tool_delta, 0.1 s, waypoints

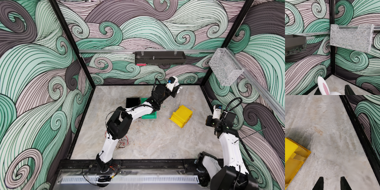R 467 723 396, 18 68 71, 97 1 -25, 24. L 237 551 564, 77 -15 63, 63 2 -77, 31. Camera 880, 0 76 64, 100 0 0

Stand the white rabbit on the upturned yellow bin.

R501500500501501500499 L483518503501503500488
